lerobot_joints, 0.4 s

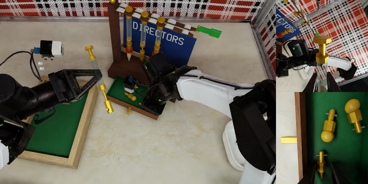R joints 33 112 70 -32 -10 -33, 333 -62 25, 14 30 -94, 91 -42 0, 25. L joints -19 67 31 43 48 -70, 280 77 303, 40 -91 9, -41 -9 91, 14. Camera -6 0 755, 47 -4 -88, -2 -100 3
{"right_j1.pos": 32.5, "right_j2.pos": 111.8, "right_j3.pos": 70.3, "right_j4.pos": -32.4, "right_j5.pos": -10.5, "right_j6.pos": -32.5, "right_grip.pos": 29, "left_j1.pos": -18.9, "left_j2.pos": 67.1, "left_j3.pos": 31.1, "left_j4.pos": 42.7, "left_j5.pos": 47.6, "left_j6.pos": -70.0, "left_grip.pos": 16}

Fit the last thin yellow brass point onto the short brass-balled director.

{"right_j1.pos": 32.6, "right_j2.pos": 111.9, "right_j3.pos": 70.2, "right_j4.pos": -32.3, "right_j5.pos": -10.5, "right_j6.pos": -32.0, "right_grip.pos": 28, "left_j1.pos": -18.9, "left_j2.pos": 67.1, "left_j3.pos": 31.1, "left_j4.pos": 42.7, "left_j5.pos": 47.6, "left_j6.pos": -70.0, "left_grip.pos": 0}
